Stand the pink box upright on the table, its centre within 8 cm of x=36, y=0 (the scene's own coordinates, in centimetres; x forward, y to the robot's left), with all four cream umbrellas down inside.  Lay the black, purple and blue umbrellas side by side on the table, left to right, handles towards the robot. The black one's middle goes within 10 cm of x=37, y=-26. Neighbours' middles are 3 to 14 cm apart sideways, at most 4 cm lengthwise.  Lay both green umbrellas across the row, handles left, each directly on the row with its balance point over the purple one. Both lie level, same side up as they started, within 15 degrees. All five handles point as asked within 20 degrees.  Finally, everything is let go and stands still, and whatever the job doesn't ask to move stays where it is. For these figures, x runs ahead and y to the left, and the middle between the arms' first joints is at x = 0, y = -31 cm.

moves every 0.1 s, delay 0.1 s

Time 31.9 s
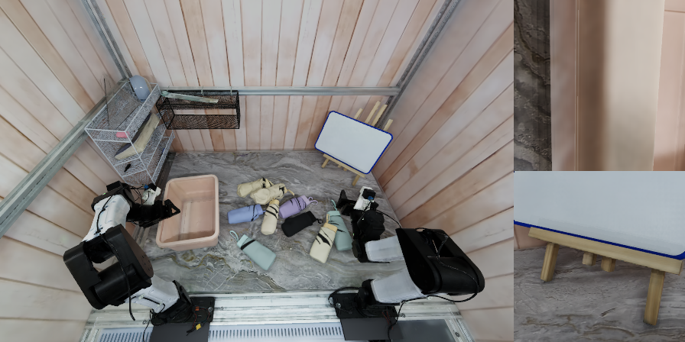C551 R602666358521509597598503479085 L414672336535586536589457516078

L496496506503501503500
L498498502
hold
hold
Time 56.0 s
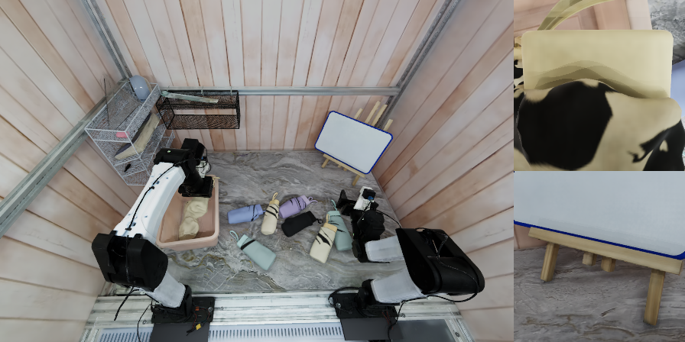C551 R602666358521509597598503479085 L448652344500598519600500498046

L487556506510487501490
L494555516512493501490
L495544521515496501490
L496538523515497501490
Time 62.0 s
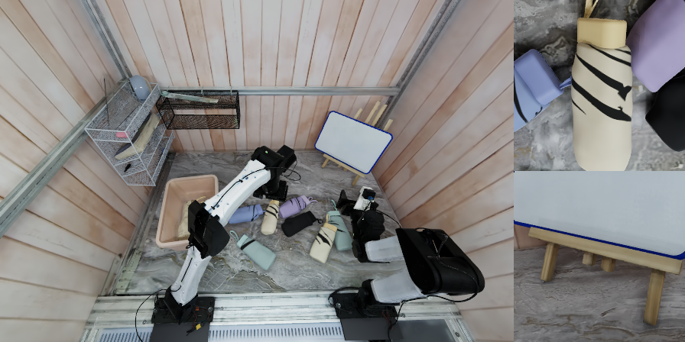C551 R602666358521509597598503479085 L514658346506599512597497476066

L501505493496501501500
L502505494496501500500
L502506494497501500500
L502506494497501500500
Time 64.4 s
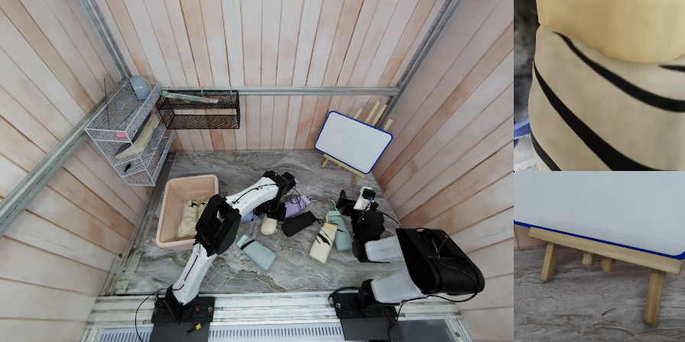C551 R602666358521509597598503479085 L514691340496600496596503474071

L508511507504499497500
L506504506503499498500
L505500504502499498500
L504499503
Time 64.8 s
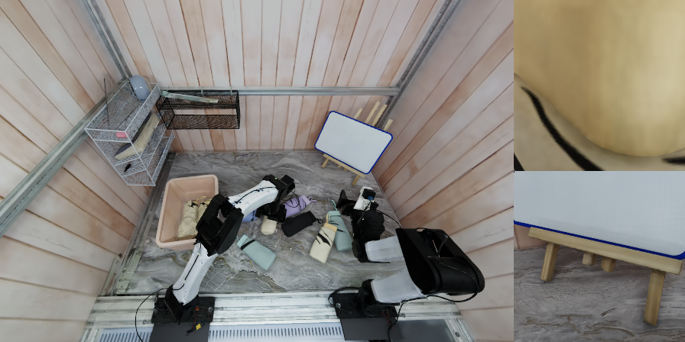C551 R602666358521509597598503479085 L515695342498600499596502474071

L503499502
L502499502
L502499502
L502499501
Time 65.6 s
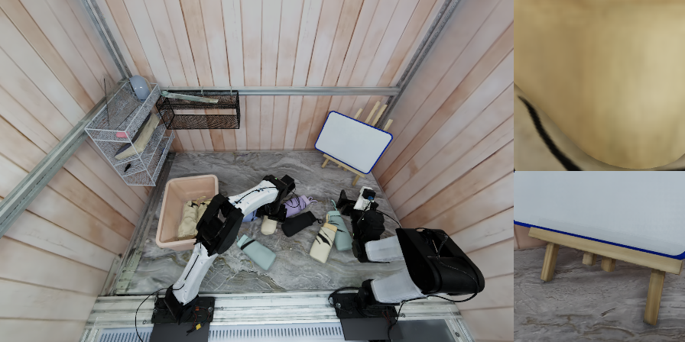C551 R602666358521509597598503479085 L516696342498600499597501475071

L501498501
L501498501
L501498501
L501498501501500500460
L500499500501500500460
L500499500500500500460
L501499500500500500463
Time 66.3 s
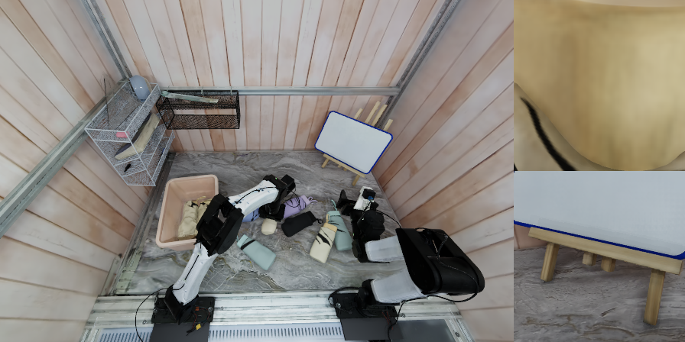C551 R602666358521509597598503479085 L516695342498600500597501475038

L501499500500500500464
L500499500500500500464
L500500500500500500464
hold
L500487500
L500475500
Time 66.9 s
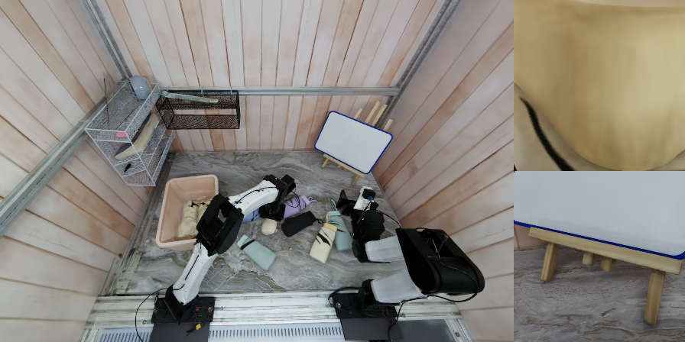C551 R602666358521509597598503479085 L516695342499600500597501475037

L495453499
L489437497500499500490
L469428492501496500490
L451423490503493499490
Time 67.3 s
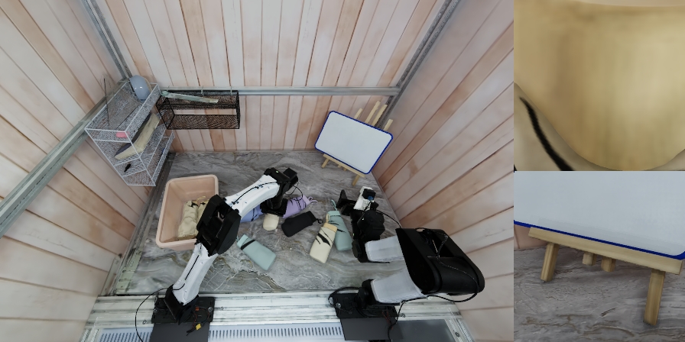C551 R602666358521509597598503479085 L517685344500600501597501475037

L435421488505491498490
L426423490506489497490
L423433490506489497490
L423443489505490498490
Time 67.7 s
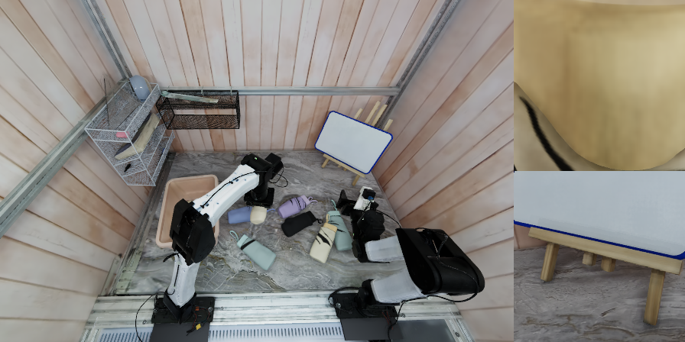C551 R602666358521509597598503479085 L501663342504600506599497485037

L421456487502491500490
L419464486501491500490
L416480484497491501490
L415493482494491502490
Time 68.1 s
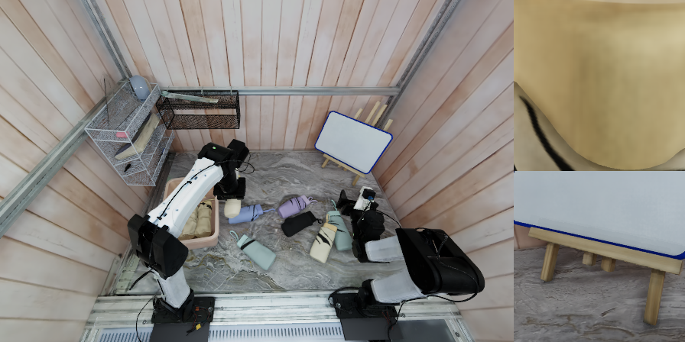C551 R602666358521509597598503479085 L476649341504599510600496500037

L421513482492492503490
L429527483492494503490
L451543486495498502490
L470551493500501501490
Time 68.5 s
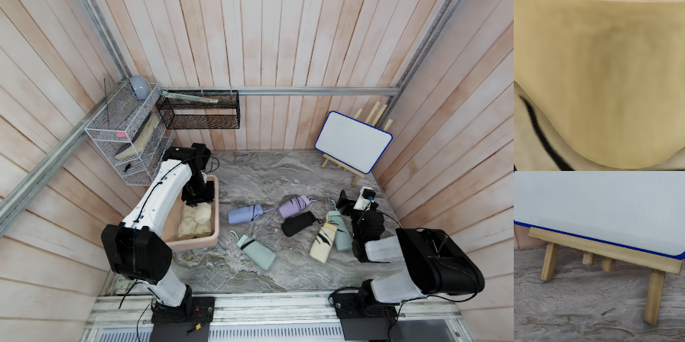C551 R602666358521509597598503479085 L450656336499600498599501515037

L486551500504503500490
L495546506507503500490
L497537511509502500490
L498531511509502500490
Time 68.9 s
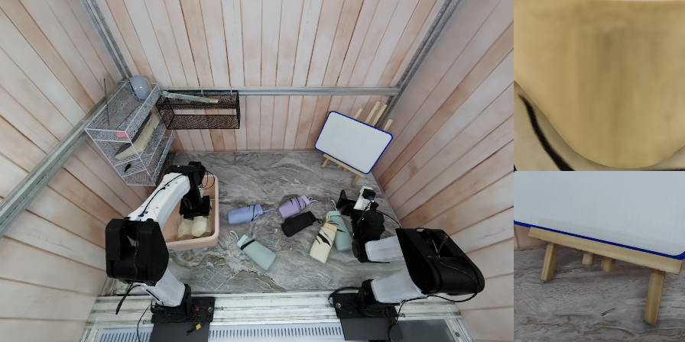C551 R602666358521509597598503479085 L445674333499600493599502514037

L498524510508501499490
L498519508506501499490
L498511505504501500490
L497506503503501500490
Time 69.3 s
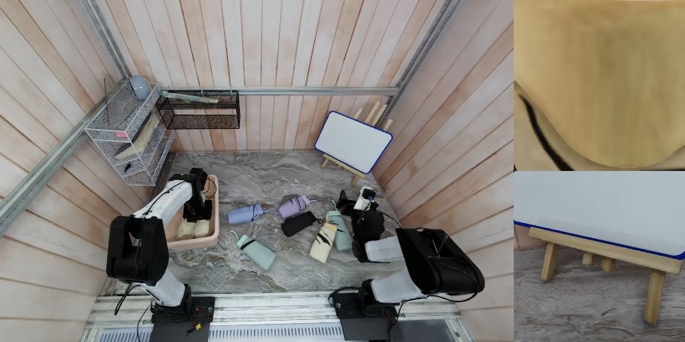C551 R602666358521509597598503479085 L445682335499600498599501514037

L497503500
L497503498
L497503497
L497503497
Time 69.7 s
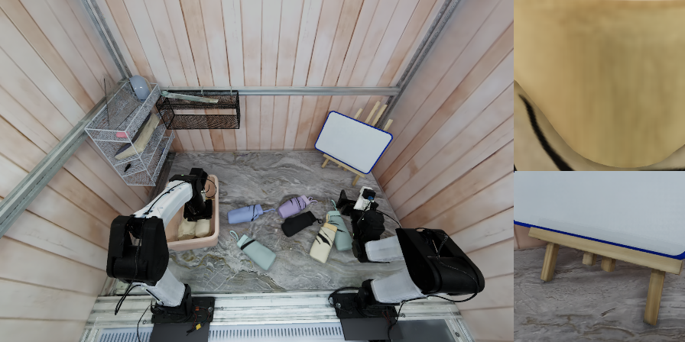C551 R602666358521509597598503479085 L445683336499600500599501514037

L497502496
L497501497
L497500497
L498499497
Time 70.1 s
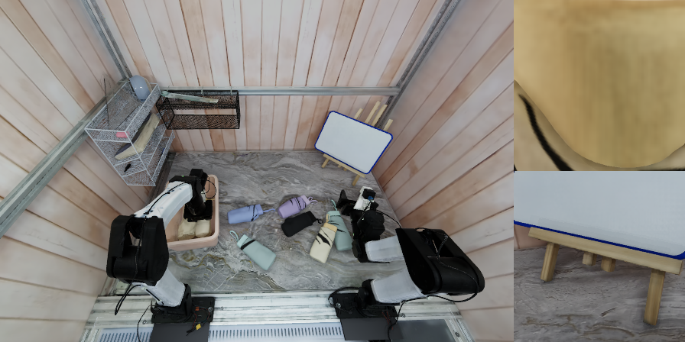C551 R602666358521509597598503479085 L445684336500600500599500513037

L498498497
L499498497
L499499498
L500499498
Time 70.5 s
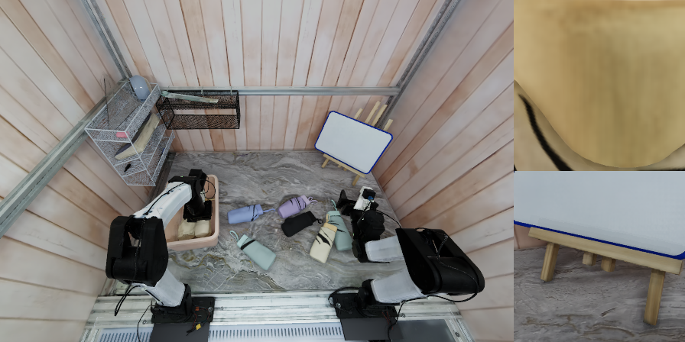C551 R602666358521509597598503479085 L445684336500600500599500513037

L500499498
L500499498
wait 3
L500500499500500500530
L500499500500500500530
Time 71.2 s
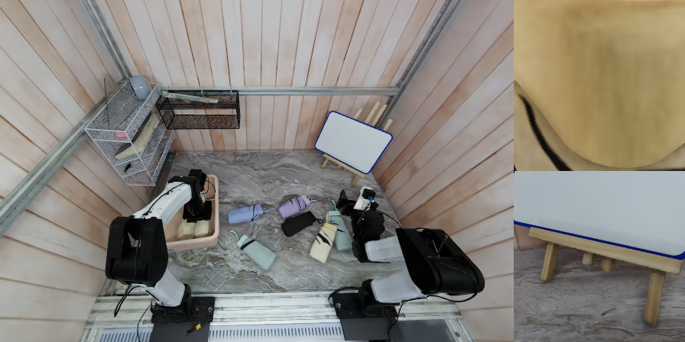C551 R602666358521509597598503479085 L445683335500600500599500513038

L500500500500500500526
L500499503
L500499504
L500499504
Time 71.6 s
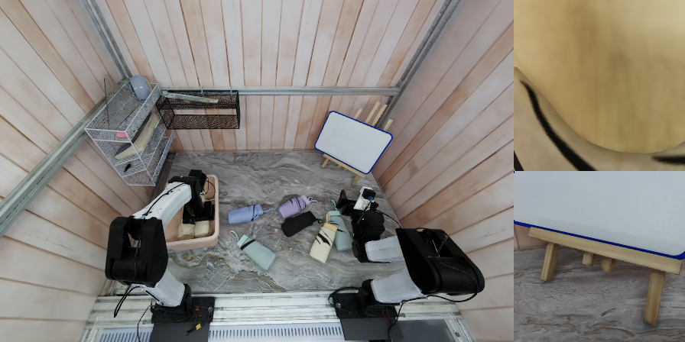C551 R602666358521509597598503479085 L444683334499600499599501513066

L500499504
L500499504
L500499504
L500499504
L500499504
L500499503
L500499503
L500499502
L500499502
hold
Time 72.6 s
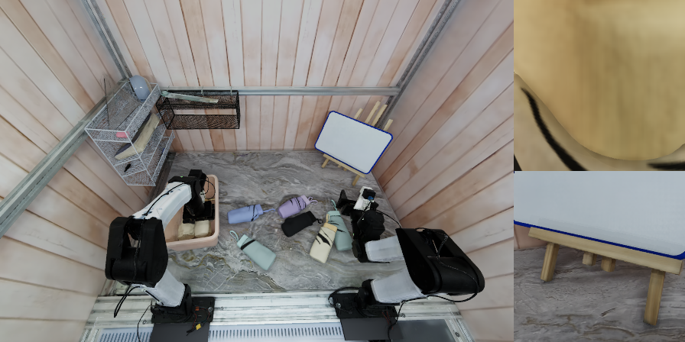C551 R602666358521509597598503479085 L444683335499600500599501513066

hold
hold
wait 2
R500492500 L500489500
R500484500 L500476500
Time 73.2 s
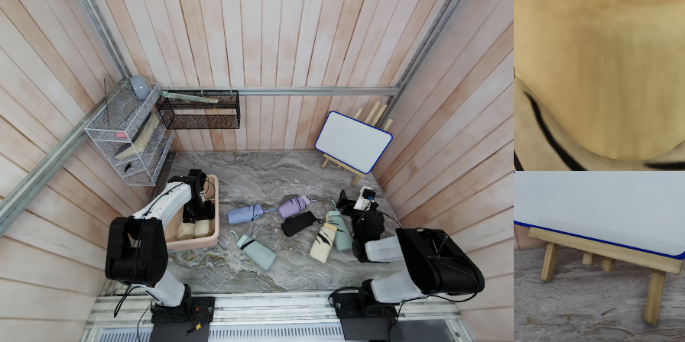C551 R602666358521510597598503479085 L444683335499600500599500513066

R501472499499500500500 L500455499
R501466500497500500500 L500440494
R503476498489500500500 L510432486497502500500
R505493495481500500500 L520431479496504499500
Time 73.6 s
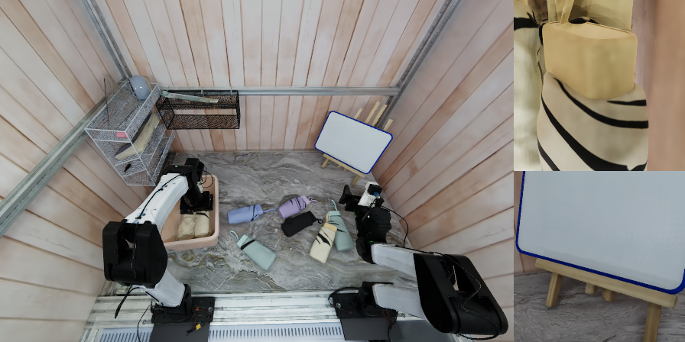C551 R601653358521504598598504479085 L445668340500600506599499513066

R506510491473499500500 L543454469496508498500
R508518488469499500500 L563475464496511497500
R508521485465498500500 L575494462497512497500
R508521482464497500500 L576502468499510497500
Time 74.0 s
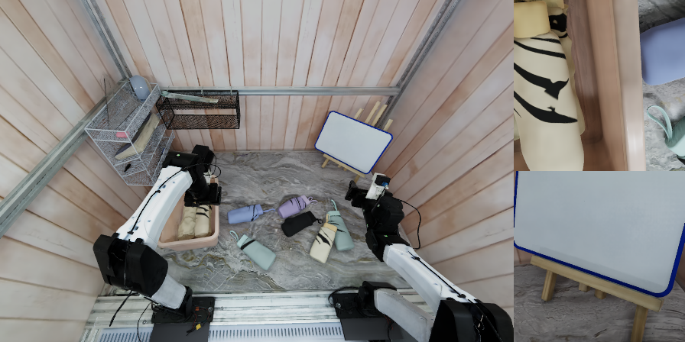C551 R604647356521519596598501478085 L459652335502600509600498501066

R509521478461495500500 L576506473502509496500
R509522474459494500500 L575508477504508496500
R509522471456493501500 L576510480505508495500
R507525468454492502500 L577512483506508496500
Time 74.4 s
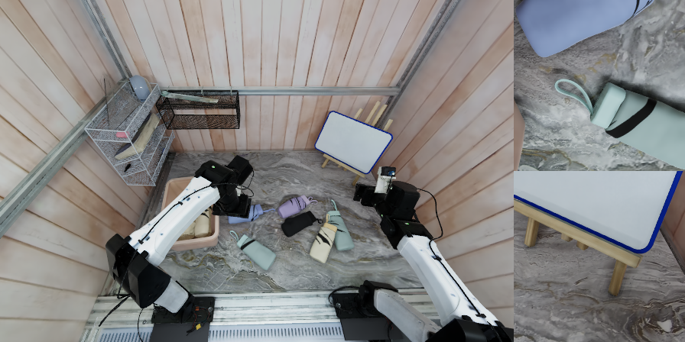C551 R609646353520547586598494480085 L485652325508599511599494484066

R507527463451490503500 L578515487506507497500
R507525458449489504500 L580515489507508498500
R507521455447488506500 L581513491509508497500
R507519451446487507500 L580512490510508497500
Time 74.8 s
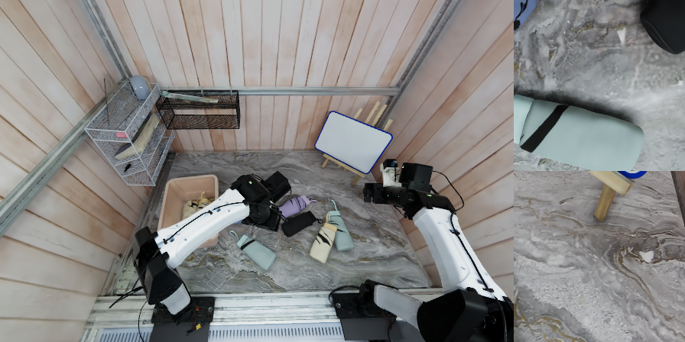C551 R614648349515578560599489489085 L510655319513598516595493470066

R505517449449486508500 L580512489510509497500
R502515447451487509500 L580513489510509498500
R499510452460489509500 L580514488510509499500
R498506457467491508500 L578515487510510499500
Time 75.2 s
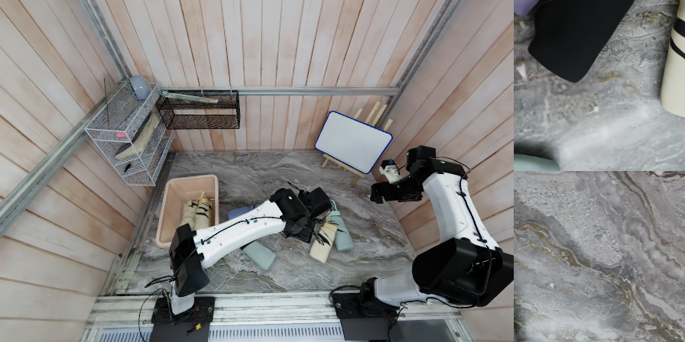C551 R619652342506597522600493504085 L536656314519595523590492457066

R496503465477493506500 L565515488509508500500
R496500472484495504500 L552515490508507502500
R495499479490497503500 L532513494506504503500
R497499484492498502500 L520513496504503505500
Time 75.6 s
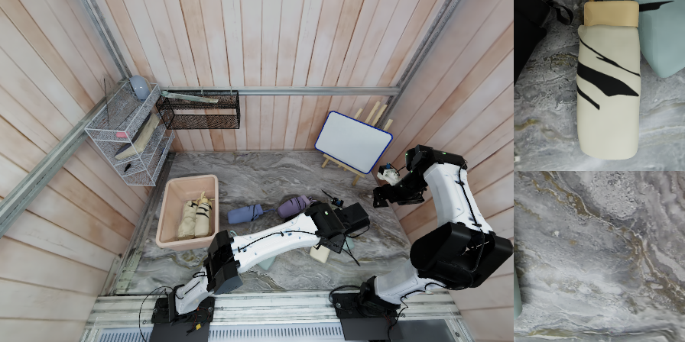C551 R619653336502600505599498510085 L559658310526592529585493447066

R498499487493499502500 L506514496502502506500
R498499488494499502500 L502514497501501505500
R498499490495499501500 L497516496500501506500
R499500492496500501500 L498515496500501505500
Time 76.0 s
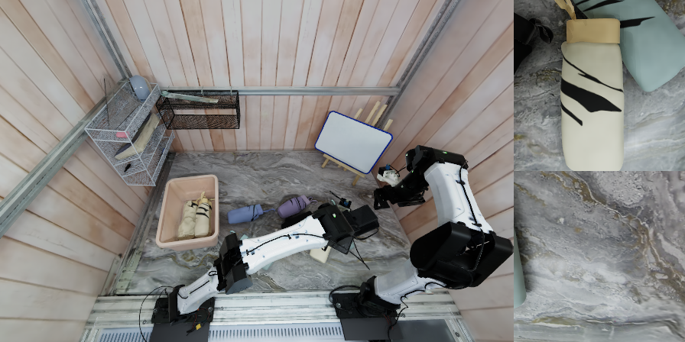C551 R619653334500600502599499511085 L563658310527591531584494447066

R499500496 L499515495500501505500
L499515496500501505500
L499514496500501505500
L499513497500501504500
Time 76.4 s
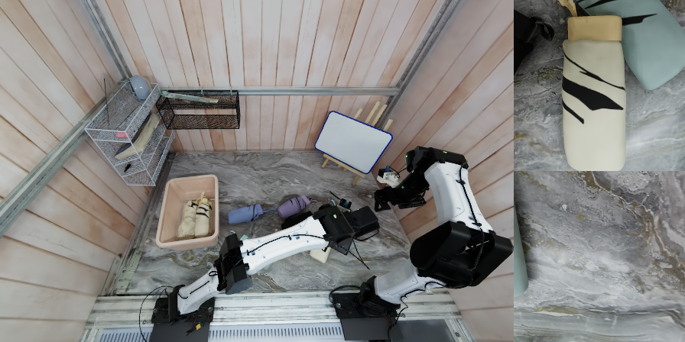C551 R618653332500600498599500511085 L562658310525591532584495446066

L499509499
L500503500
L502499501
L502498501
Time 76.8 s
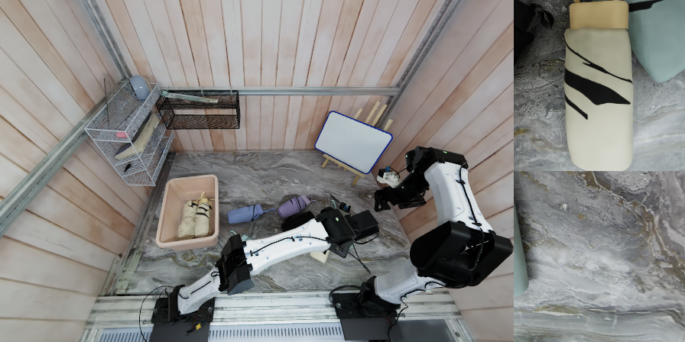C551 R618653332500600498599500511085 L562662309522593531584498446066

L502498500
L502498500
L502497500
L502497500
L502497500
L501498500
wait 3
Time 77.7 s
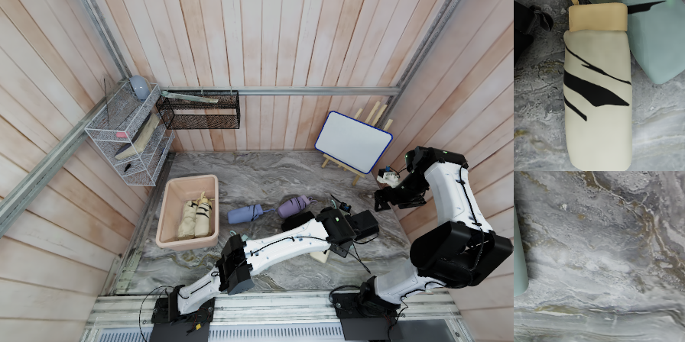C551 R618653332500600498599500511085 L562661309522592531584498446066

hold
hold
hold
hold
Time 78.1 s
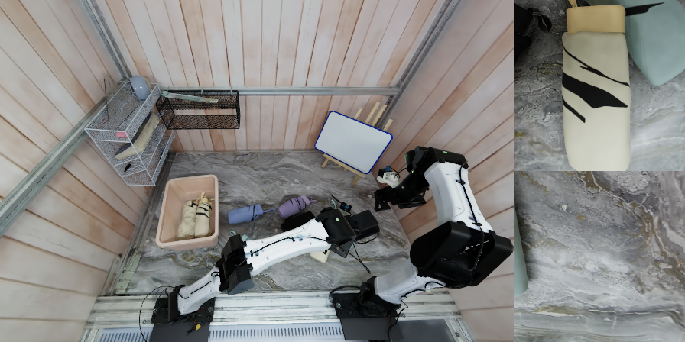C551 R618653332500600499599500511085 L562662309523592531584498446066

hold
L500497500
L500497500
L500497500
L503508503500500500518
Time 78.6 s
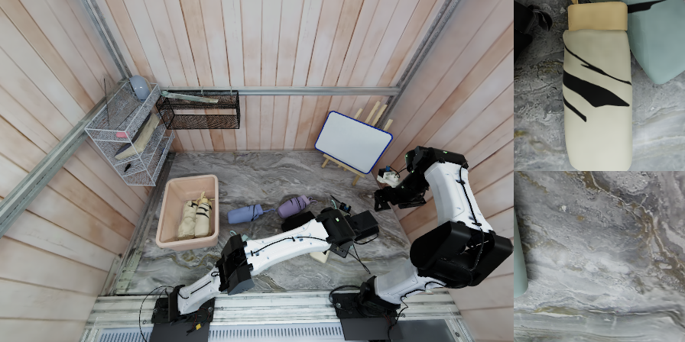C551 R619653333500600499599500511085 L562662309522592531584498446066

L506520506499500501518
L511540511498500503509
L514558516498500505500
L515571516497500506500
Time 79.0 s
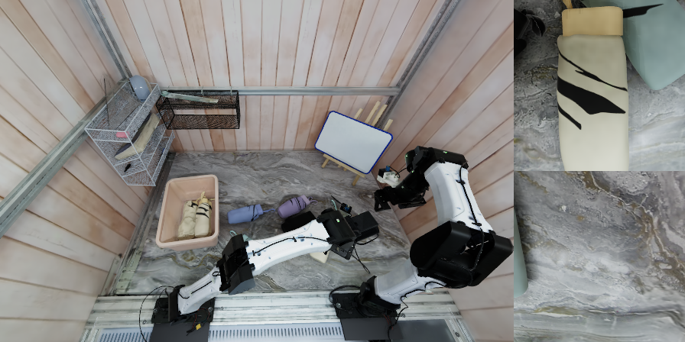C551 R619653333500600499599500511085 L564666310522592531584498445083

L513572517497500506500
L510559516498500503500
L509548514
L507537510
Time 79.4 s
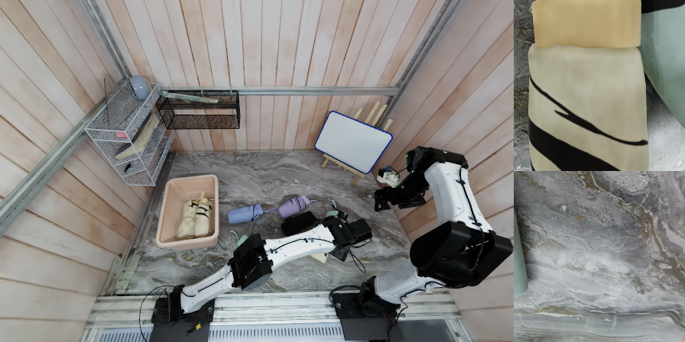C551 R619653333500600499599500511085 L567685313516594530583503445083

L506531509
L504524507
L501520505
L499517504
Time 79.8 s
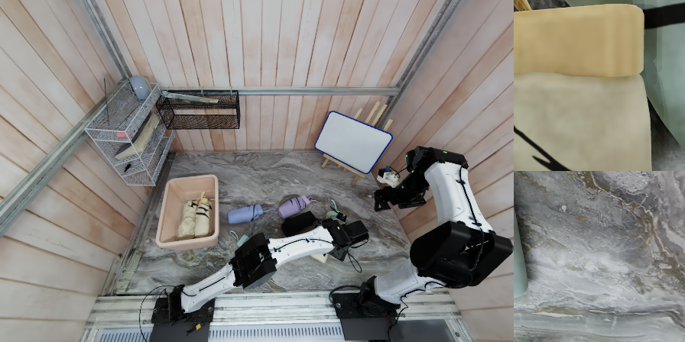C551 R619653333500600499599500511085 L570691315518593531583502445083

L497516503497500501500
L497515502497500502500
L496515502497499502500
L497510502
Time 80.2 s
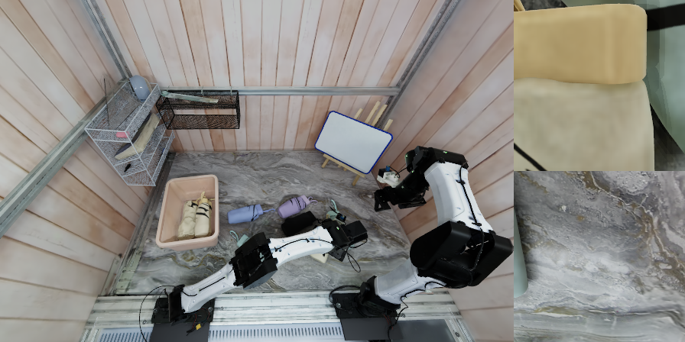C551 R619653333500600499599500511085 L569693315518594530583502445083

L499507501
L500504500
hold
hold
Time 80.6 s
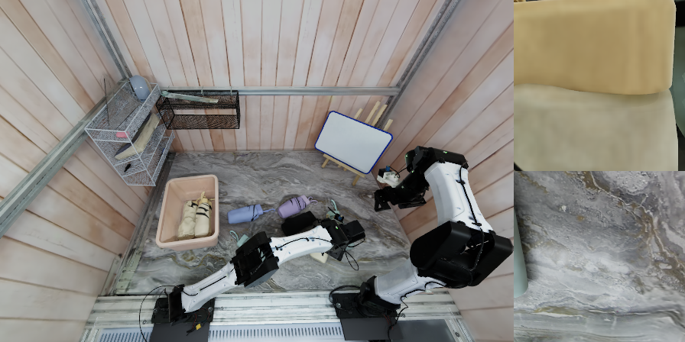C551 R619653333500600499599500511085 L569695316517594529583502445083

L501497500
L501497500
L501497500
L501497500
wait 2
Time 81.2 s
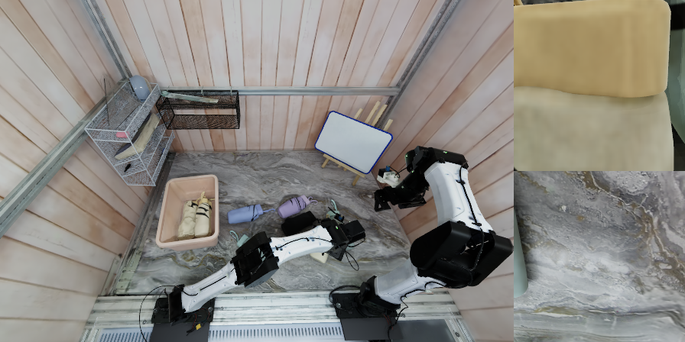C551 R619653333500600499599500511085 L569695316517594529583501445083

hold
hold
hold
hold
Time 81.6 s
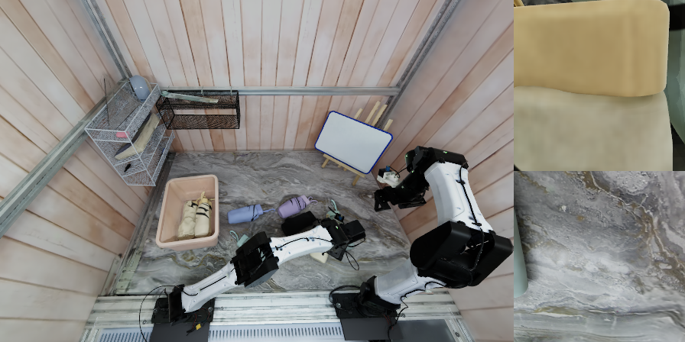C551 R619653333500600499599500511085 L569695316517594529583502445083

hold
hold
L500500500500500500460
L500500500500500500460
L500500500500500500460
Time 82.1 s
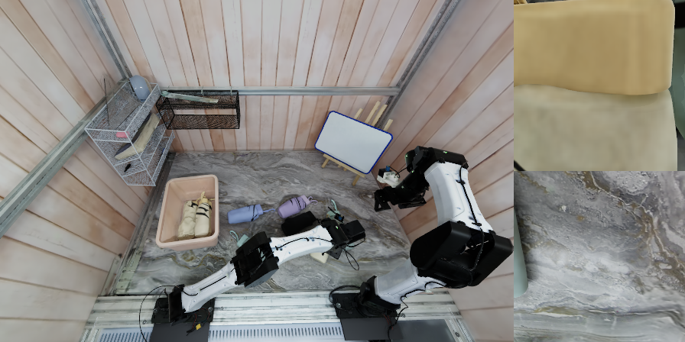C551 R619653333500600499599500511085 L569695316517594529584502445057

L501500500500500499460
L501500500500500499460
L501500500500500499460
L501500500500501499460
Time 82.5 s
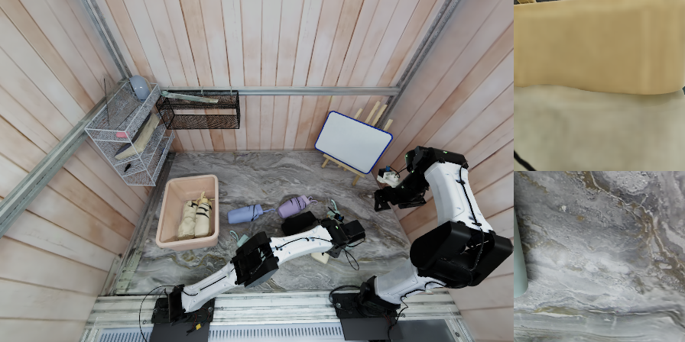C551 R619653333500600499599500511085 L569695316516594529584502445047

hold
L501488499
L501474499501501498490
L495452500501500496490
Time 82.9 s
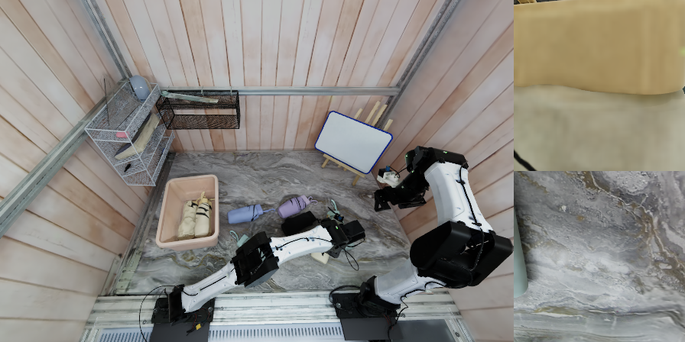C551 R619653333500600499599500511085 L569695316516594529584502445047

L490431503502498495490
L469421507502494494490
L450413512502489493490
L431418517502485494490
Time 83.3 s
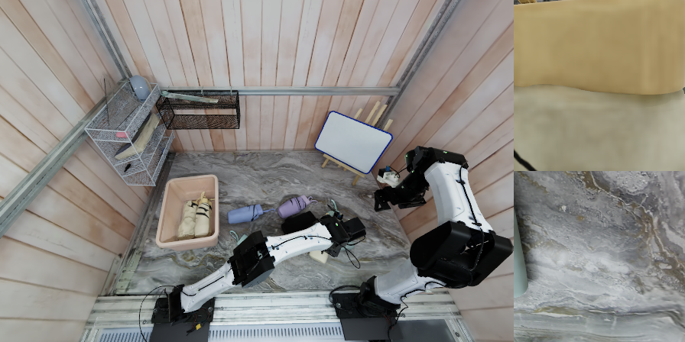C551 R619653333500600499599500511085 L563687315514595527584503447047

L426430520502482495490
L424447519502482497490
L423458515501482499490
L422460513501482500490
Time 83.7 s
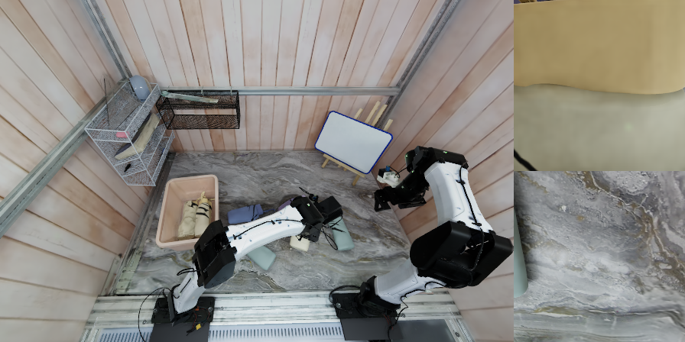C551 R619653333500600499599500511085 L540669321512595529593500462047

L422456514502482499490
L421454514503482499490
L418455513503482500490
L416461511503483501490
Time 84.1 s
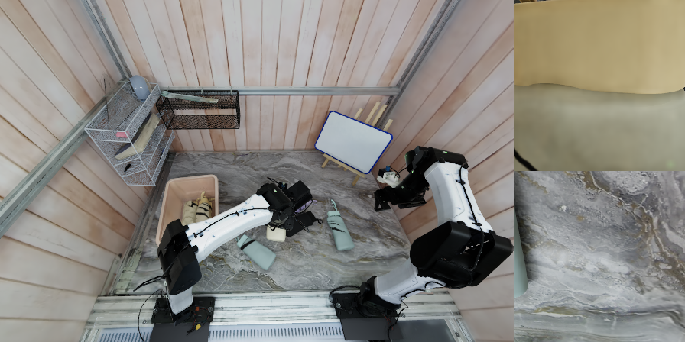C551 R619653333500600499599500511085 L516659326507595529598499481047

L414466510503484502490
L413475509502486503490
L413480509503489503490
L415489508502492503490
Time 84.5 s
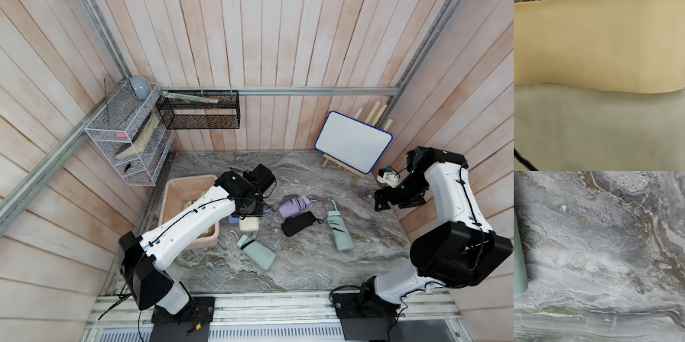C551 R619653333500600499599500511085 L490651331501595531600499501047

L417496507502495503490
L422504507502498502490
L426511510503501501490
L431516512505504500490
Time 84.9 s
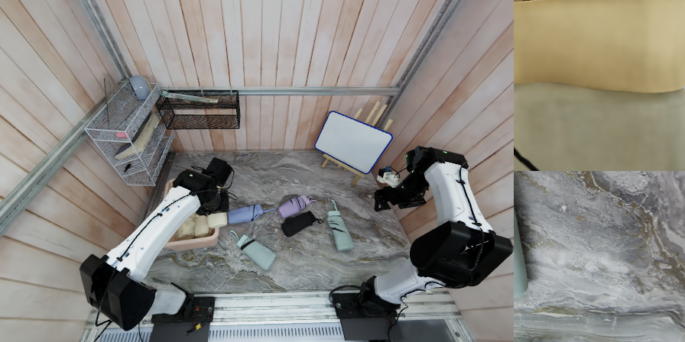C551 R619653333500600499599500511085 L460654334493596529599502515047

L434519515506506499490
L442521517507508499490
L448521519508509500490
L464525518508509500490
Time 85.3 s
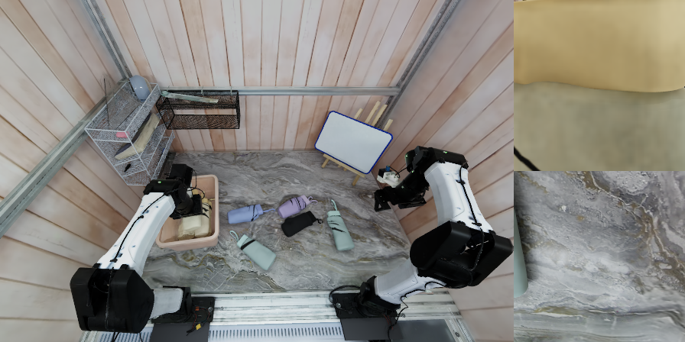C551 R619653333500600499599500511085 L436664335492596526598502520047

L476530517508509501490
L490532515507508501490
L497530514506507500490
L499519515507505500490
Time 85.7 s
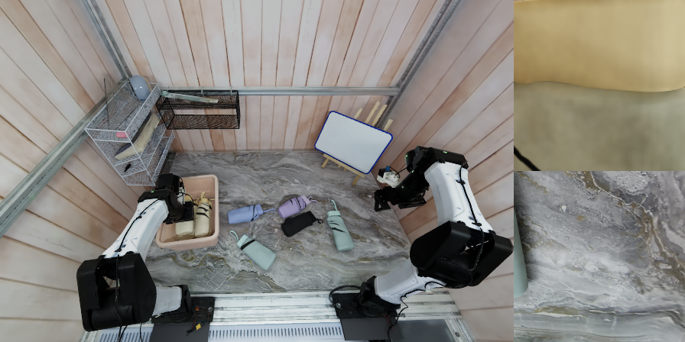C551 R619653333500600499599500511085 L428677336494596527599502516047

L498512515508503501490
L498503514507502501490
L498498512506502501490
L499496510505502501490
